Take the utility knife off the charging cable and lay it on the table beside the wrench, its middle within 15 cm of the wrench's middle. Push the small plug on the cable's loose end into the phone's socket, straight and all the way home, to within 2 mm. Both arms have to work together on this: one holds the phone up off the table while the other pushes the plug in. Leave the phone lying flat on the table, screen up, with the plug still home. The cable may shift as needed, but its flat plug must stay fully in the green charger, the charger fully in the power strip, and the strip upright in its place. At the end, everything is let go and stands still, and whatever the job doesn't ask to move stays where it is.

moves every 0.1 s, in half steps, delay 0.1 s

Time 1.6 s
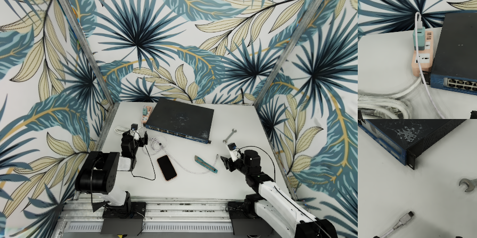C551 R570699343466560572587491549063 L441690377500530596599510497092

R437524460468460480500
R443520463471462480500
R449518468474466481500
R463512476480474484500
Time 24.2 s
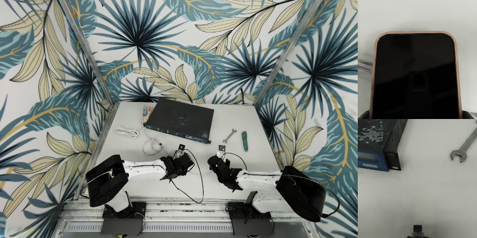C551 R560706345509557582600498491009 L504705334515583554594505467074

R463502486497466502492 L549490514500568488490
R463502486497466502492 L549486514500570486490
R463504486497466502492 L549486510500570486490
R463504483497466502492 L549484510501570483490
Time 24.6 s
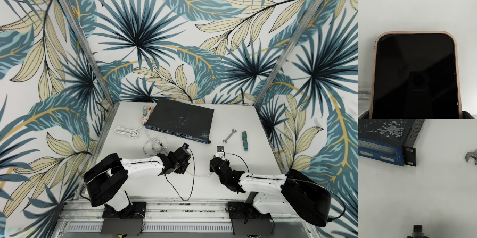C551 R557705343499557582600498503009 L506706337527585545582504443074

R463504483497466502492 L550482508501572483490
R463502483497466502492 L551480510501572483490
R463502483497466502492 L552480515503572482490
R465502482497466502492 L556478517503574482490
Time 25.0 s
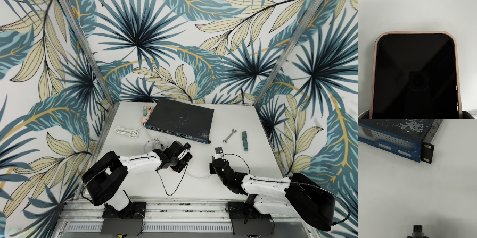C551 R555705341489558581599498516009 L507706338538586535564503423074

R465502482497466502492 L552482515501574483490
R465502482497466502492 L549482510498574482490
R465502482498466504492 L545484507498574482490
R466502484498466504492 L542484507497574483490
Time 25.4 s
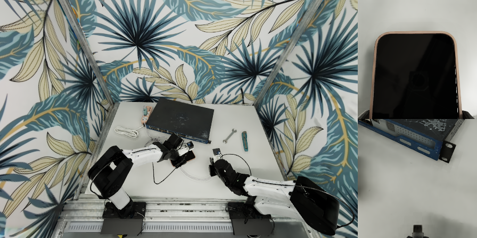C551 R551705339478559578596498528009 L510705342547586522539502408074

R468502483498466504492 L538486504497574483490
R465500482498466504492 L537486503495574482490
R464498480498466504492 L532488501494572480490
R464498480499466503492 L529490498493572481490
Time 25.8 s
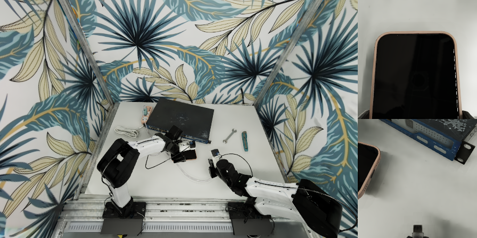C551 R549705337469559575592498539009 L512705346550586507511501401074

R466500479499466503492 L527490497490572480490
R467502478498466504492 L526490496490572480490
R467500478498466504492 L523490495487570480490
R466496479499466506492 L519490493487568480490
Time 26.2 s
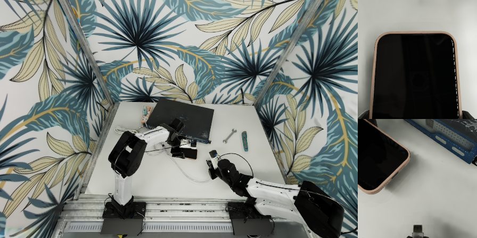C551 R546705335460560570586498551009 L514705351548587489477501403074

R466498479498464504492 L515490490485568481490
R467500478498464504492 L512492490484566482490
R468500480498464504492 L510492489481564481490
R467498481499466503492 L508494486479560482490
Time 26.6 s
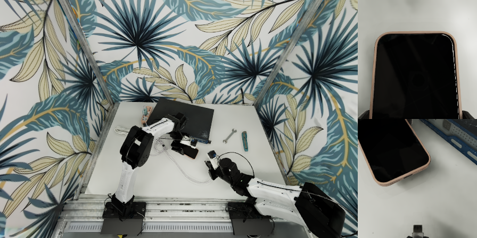C551 R544705334453560565581498559009 L515705355543587478452502412074

R470498483500472504492 L504494476477544482490
R468496487499476506492 L504492469475532483490
R467496493499480506492 L503490467476524484490
R469496496499484506492 L509490473478516483490
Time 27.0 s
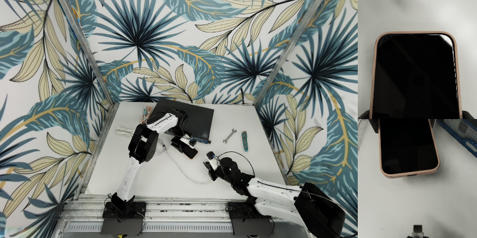C551 R542705333448560561575498566009 L514705357537587468434500425074

R468492501502486506492 L511494476478508483490
R464484506503488508492 L510496475478504483490
R463482512503488508492 L512498478479500485490
R466480510503490508492 L513496480480500484490
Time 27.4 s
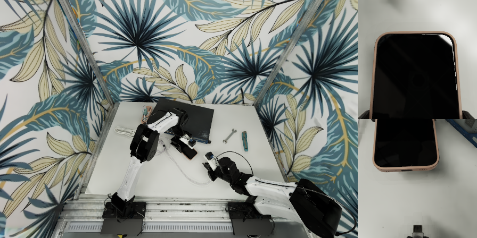C551 R541707333448562559574498567009 L513704356535587465429500429074

R470480505503490508492 L514496481480498484490
R475484502503490508492 L515496483480498484490
R476486499503490508492 L518492487483498485490
R476484499503490508492 L517488489489498486490
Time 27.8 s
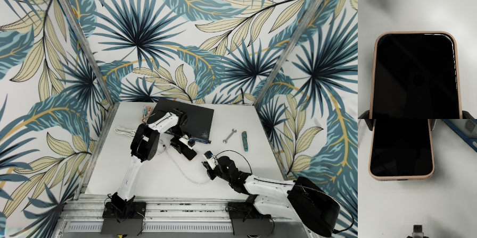C551 R540706334448561559574498567009 L513706355536585461429497430074

R476486499501490509492 L515486490493498488490
R478488499502490506492 L512488493495498492490
R483490499500492504492 L508490495497498495490
R490494499 L502494496
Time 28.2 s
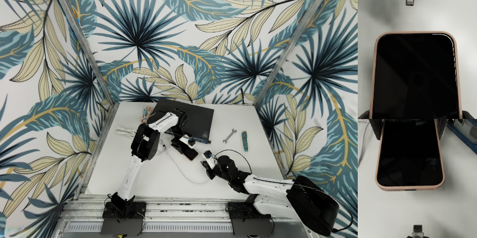C551 R538705334445560558572499569009 L515705354540581458430498429074

R496498498 L501496497
hold
hold
hold
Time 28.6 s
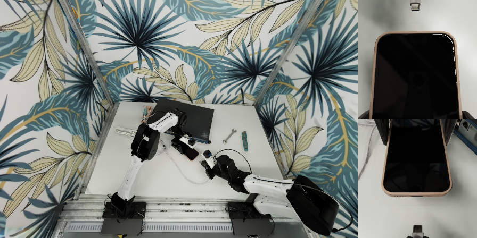C551 R537704334443559557571500571009 L515704354541580457430498429074

hold
hold
L499496503
L500494504
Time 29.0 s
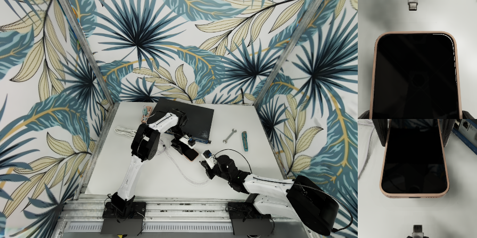C551 R537704334443559557571500571009 L515705353541580456430497429074

L500494504
L500494504
R493502507 L500494504
R483500511 L500494504
R481498515 L500496504
R480492517 L500496504
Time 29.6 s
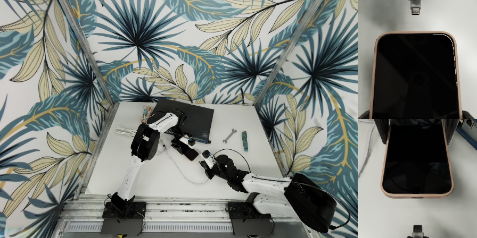C551 R535705334443560556570500572009 L515704353541580457430497429074

R483490518 L501500502
R486492516
R489494516
R491494515502504503492
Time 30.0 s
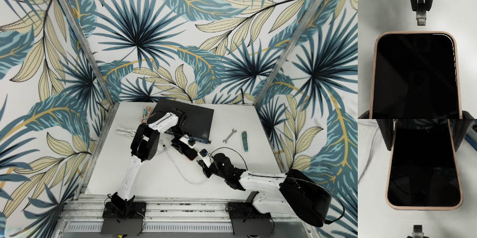C551 R533705335442561555569500572009 L515704353541581457430498429074

R489494516502504503492
R490494518502504503492
R491492515502504503492
R496492512502504503492
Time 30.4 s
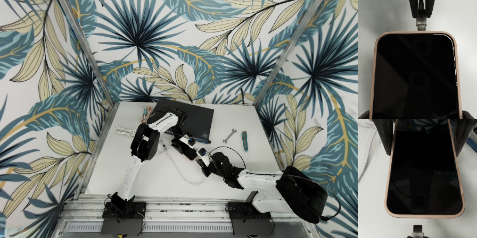C551 R531705337442561555569500572009 L515704353541581457430498429074

R498494508
R498494508
R498494508
R500496507
R499496506
R499496506
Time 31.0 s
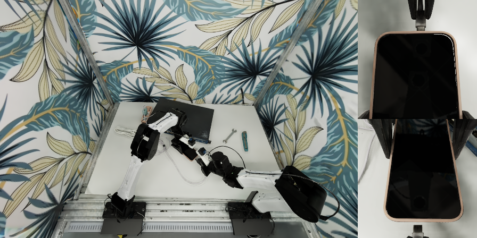C551 R531704337443560556569500572009 L515704354541581458430498429074

R499496506
R498496504
R498496504
R498496501
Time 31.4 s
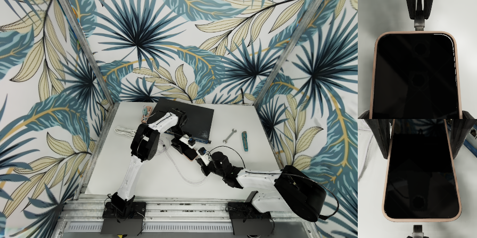C551 R531705338443560556570500571009 L515704354541581458430498429074

R498496501
R499496503
R498496501
R498496501
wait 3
R501496502
R502494503
R503494505
R503492505
R502494503
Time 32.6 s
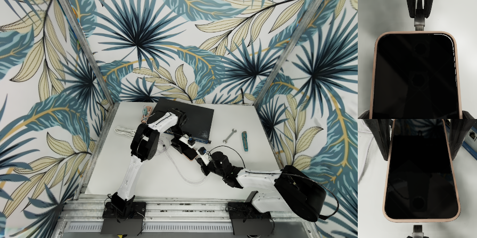C551 R531704338443559557570500571009 L515704354541581458430498428074

R504494502
R503496501
R503496501
R503496501
R503494501
R503496501
hold
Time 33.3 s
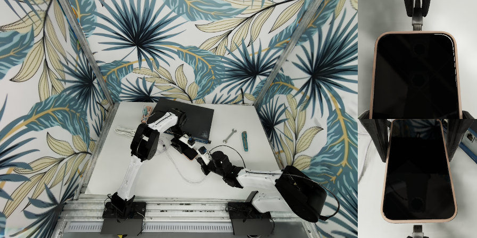C551 R531703339443559557571500570009 L515704354541581458430498428074

hold
R500502496
R500504496
R500504496
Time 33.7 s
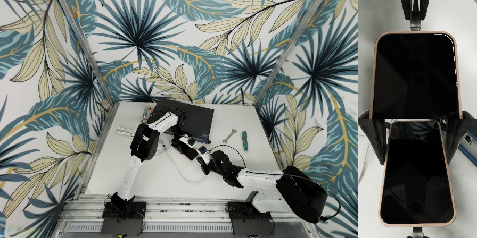C551 R531703339443559557571500571009 L515704354541580457430498428074

R500504496
R494504502501500502492 L498504501500502500490
R488504507502500503492 L498506501498502497490
R489504509 L498504501
R487504513503500505492 L498506501
R486502516506500506492 L502506499494500494490
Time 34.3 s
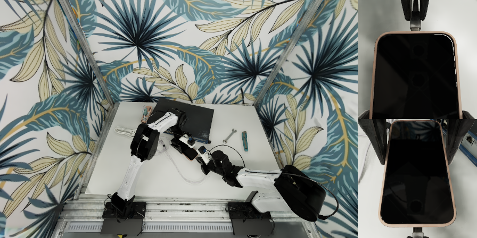C551 R531703339443558557571500571009 L514704354541581458430498428074

R484500515506500506492 L503506498493500493490
R482498516507500507492 L507506496492500491490
R481498519507500507492 L510506494489502490490
R483498518507502507492 L512508490488502489490
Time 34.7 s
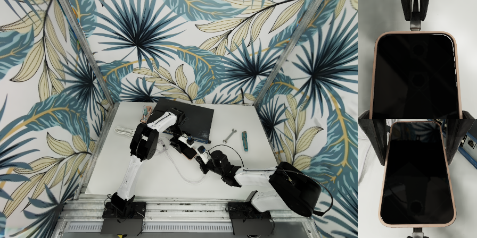C551 R529704341441557558570500571009 L513704355541582459430498428074

R485496514506500506492 L516506488488502489490
R490496511504502507492 L519506485485502488490
R493496511503502505492 L521506484485502488490
R492496510 L523506483485502488490
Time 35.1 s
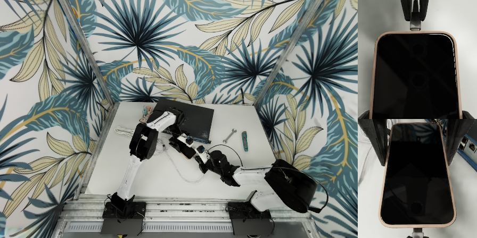C551 R528704342441555559570500571009 L512705356541582459430499428074

R491494508 L522504482486500490490
R491490508503502505492 L520500483486500490490
R492486510506502506492 L518492484489500490490
R493484511506502506492 L516490485491500489490
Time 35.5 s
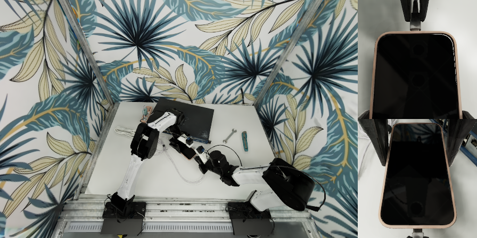C551 R528706341441556558570500571009 L512707356541581457430498429074

R493484511506502506492 L516490485492498491490
R495488508505502504492 L511490488494498494490
R495488508505502504492 L511492488494498494490
R495488508 L511492488494498494490
R497488507 L511492488494498494490
R497488507 L513492487494500494490
R497488507 L513490487494500494490
R497488507 L513492487494500494490
R497488507 L511492488494498494490
R497488507 L511492488494498494490
R497488507 L511492488494500494490
R501488502501502502492 L511488488495500496490
R507488496497502499492 L511486488499500498490
R511488491494500494492 L511484488501498502490
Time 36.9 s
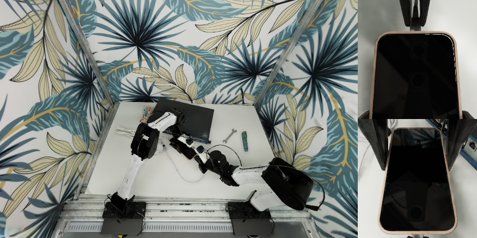C551 R528705342441555559570500571009 L513706356542580457430498429074

R518488487490500492492 L511482488505500504490
R512492490493500493528 L506484491506500506490
R506494494495500496528 L502484496506498506490
R501498494496500498520 L494488502507498507490
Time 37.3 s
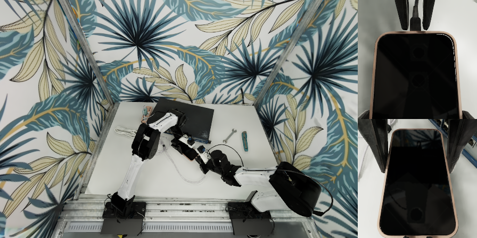C551 R530704341443558558571500570025 L515706353543578455429498429074

R499500491 L493488507509496506490
R499500491 L493488507509496506490
R499500491 L491488508509496506490
R512486478 L492488510510498505490
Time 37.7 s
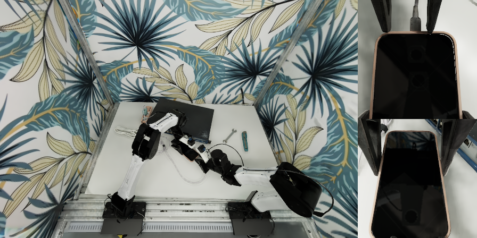C551 R530704341443558558571499570035 L515706353542578454430496429074

R526472467 L495488510512500504490
R543462452 L494494513512500504490
R562482437489500490500 L484508520509500506490
R562526437481500481500 L476518525507498507490
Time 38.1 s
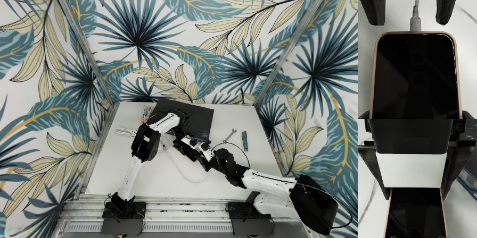C551 R531689340438547562571500571035 L518702351543578455429498430074

R565554435474500474500 L474520523505498508490
R567566434472500470500 L478520521505500508490
R559570444473500472500 L486518511504500507490
R545572460477502474500 L495514503
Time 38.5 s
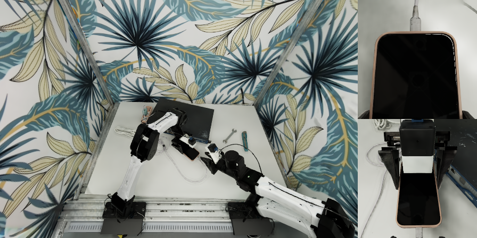C551 R536681334437546562570500571035 L516702353542580457431498428074

R534584471476502473500 L500530500
R528582477477502474500 L501548497
R528572480482502478500 L500564496
R524564482484502482500 L501574494
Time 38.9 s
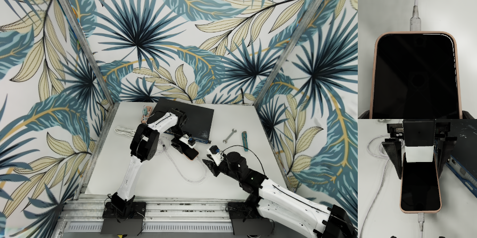C551 R538684332438551560570501571035 L515705354542581459430499428074

R524556485487502482500 L502566496
R519544488489502486500 L502554496
R512526493495500492500 L502542496
R505512497 L502538496
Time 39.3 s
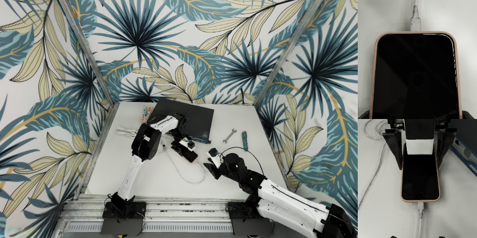C551 R540690329442558557570501571035 L515712354541581459430499428074

R503504501 L501532494
R499498503 L499530491
R499496503 L498524489494502502519
R499496503 L498520489494502502519
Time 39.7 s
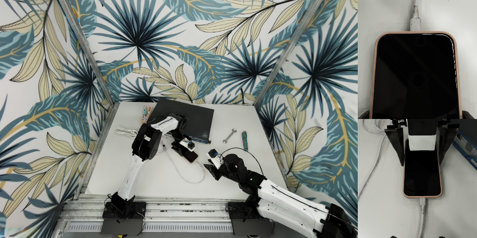C551 R541692329442560556570500572035 L515714355542582460430500428075

R499496503 L498520489494502502516
R499496503 L498520489494502502500
R497496502 L498518489494500502500
R497496502 L499516491
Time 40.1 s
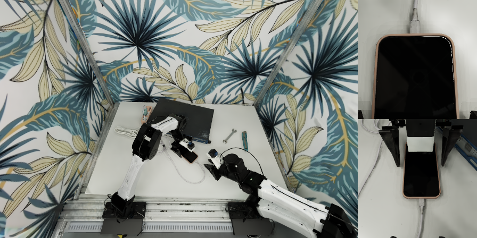C551 R541692329442560556570500571035 L515715354541581459430500429091

R497496502 L500500493
R498496501 L501484497
L499474498
L497464499
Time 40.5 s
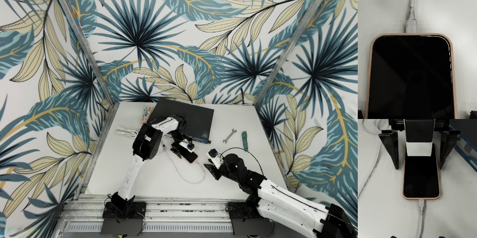C551 R541691329442559556570500571035 L515716353541581458430498429091

L495444508
L494432513
L492428517
L487434513
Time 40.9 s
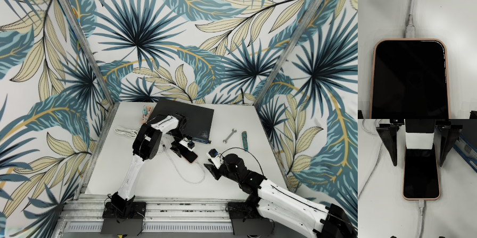C551 R541691329442559556570500571035 L515711354540581457430497429091

L488440510
L489444509
L492446510
L492448510
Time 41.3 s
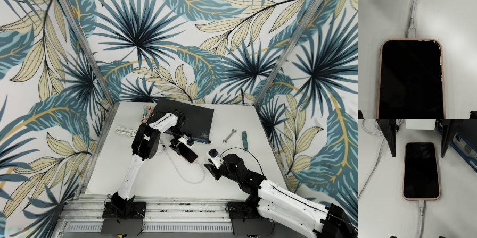C551 R541691329442559556570500571035 L513707355540580456430496429091

L492452510
L492452510
L493454507
L494460506
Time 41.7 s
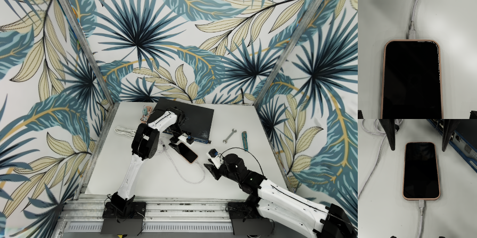C551 R541691329442559556570500571035 L513704356540580456430496429091

L494466506
L497468507
L496468509505500497500
L496470509507500496500
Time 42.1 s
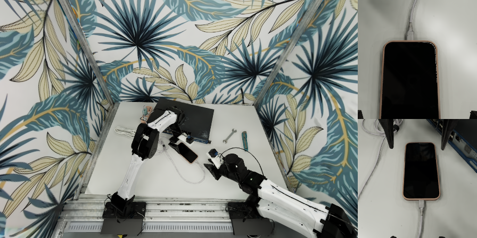C551 R541691329442559556570500571035 L512703355540580455430495429091

L496470509505500497500
L497476507
L500478504
L501484502
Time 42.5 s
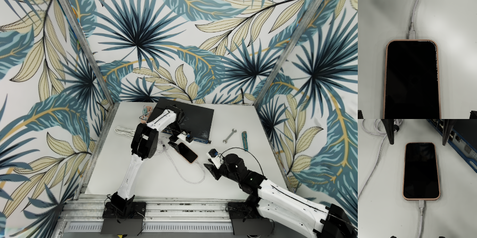C551 R541691329442559557570500571035 L512701357540580456430497429091

L500488500
L500490500
L503492501
L501496502
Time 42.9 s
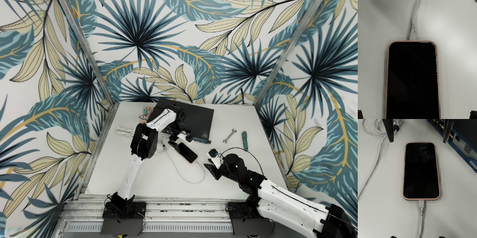C551 R541691329442559557570500571035 L512700357541580456429497429091

hold
hold
hold
hold
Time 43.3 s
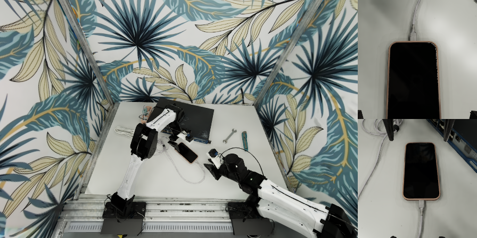C551 R541691329442559557570500571035 L512700357541580457429498429091

hold
hold
hold
hold
